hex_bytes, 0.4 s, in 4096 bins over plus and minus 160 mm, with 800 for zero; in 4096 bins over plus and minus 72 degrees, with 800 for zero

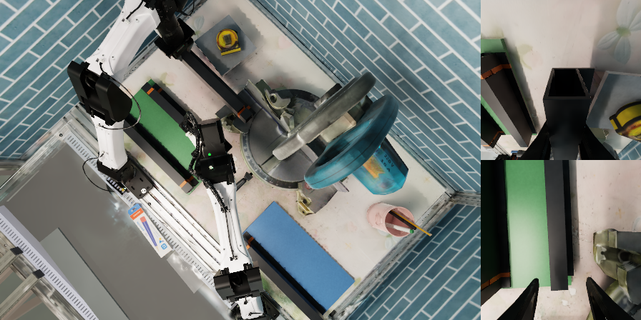R -103 796 84, -26 92 30, 71 -3 70, 58. L -179 775 366, 7 99 -8, 70 1 71, 30. Camera 909, 0 100 5, 100 0 0

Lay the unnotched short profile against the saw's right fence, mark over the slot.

8087F38018058037FE5F97FC7FC81980A7FB800FFF
